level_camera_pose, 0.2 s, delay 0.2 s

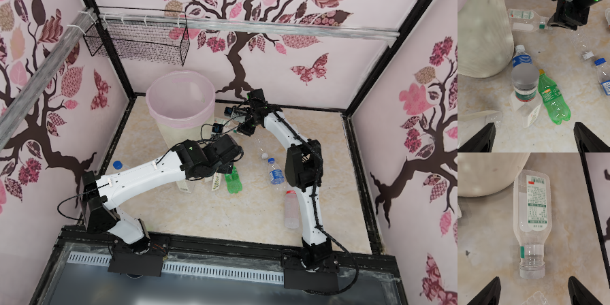R 70 828 678, -39 81 44, 29 -35 89, 63. L -29 699 422, 11 78 61, 98 0 -18, 75. Camera 935, 1 84 54, 100 -2 0
R517707419461581544529465589063 L493675355511578561598500482075

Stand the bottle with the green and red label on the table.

L491677357507577563598506482076
